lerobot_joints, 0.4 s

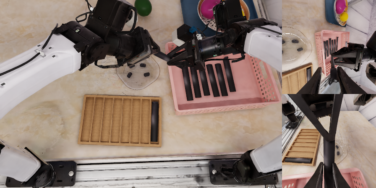R joints 13 100 67 -37 -58 -67, 323 -87 151, 0 86 -51, 100 0 0, 20. L joints -37 96 73 -24 24 -55, 322 -22 186, 25 -70 -67, 4 -68 73, 33. Camera -5 16 710, 36 -2 -93, -1 -100 1
{"right_j1.pos": 12.9, "right_j2.pos": 100.1, "right_j3.pos": 66.9, "right_j4.pos": -37.4, "right_j5.pos": -57.5, "right_j6.pos": -66.7, "right_grip.pos": 21, "left_j1.pos": -37.4, "left_j2.pos": 95.9, "left_j3.pos": 73.4, "left_j4.pos": -24.2, "left_j5.pos": 24.4, "left_j6.pos": -55.3, "left_grip.pos": 34}

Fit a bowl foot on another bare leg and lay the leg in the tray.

{"right_j1.pos": 13.0, "right_j2.pos": 100.1, "right_j3.pos": 66.9, "right_j4.pos": -37.4, "right_j5.pos": -58.1, "right_j6.pos": -66.7, "right_grip.pos": 0, "left_j1.pos": -33.8, "left_j2.pos": 92.8, "left_j3.pos": 75.1, "left_j4.pos": -29.8, "left_j5.pos": 27.8, "left_j6.pos": -49.5, "left_grip.pos": 35}
